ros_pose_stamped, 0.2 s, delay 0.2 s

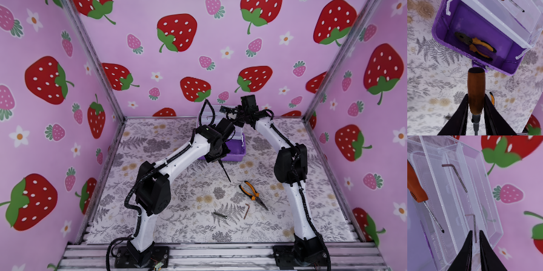R 629 -90 143, 69 34 -63, 72 -34 61, 13. L 365 6 153, 32 -14 -93, 34 -91 26, 24. Camera -117 65 880, 64 0 -77, -1 -100 -1
right_pose: {position: {x: 0.6288, y: -0.0900, z: 0.1428}, orientation: {x: 0.703, y: 0.568, z: 0.417, w: 0.095}}
right_gripper: {position: 0.0126}
left_pose: {position: {x: 0.3651, y: 0.0061, z: 0.1533}, orientation: {x: 0.965, y: 0.191, z: 0.148, w: 0.104}}
left_gripper: {position: 0.0239}

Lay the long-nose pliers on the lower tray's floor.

right_pose: {position: {x: 0.5628, y: -0.1063, z: 0.2055}, orientation: {x: 0.744, y: 0.527, z: 0.405, w: 0.067}}
left_pose: {position: {x: 0.3969, y: 0.0194, z: 0.1607}, orientation: {x: 0.927, y: 0.324, z: 0.153, w: 0.112}}
left_gripper: {position: 0.0000}
